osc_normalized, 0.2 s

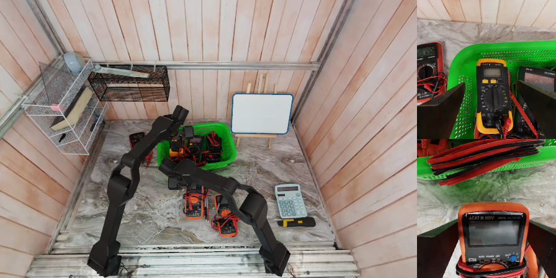R 298 -4 77, 35 -15 -92, -5 -99 14, 76. L 517 101 145, 54 13 -83, 16 -99 -5, 76. Camera -116 -59 907, 63 -1 -78, -1 -100 0

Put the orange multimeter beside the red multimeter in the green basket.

[0.009, 0.003, 0.035, -0.001, -0.007, -0.001, 0.16, -0.005, -0.005, 0.008, -0.001, -0.007, 0.000, -0.78]
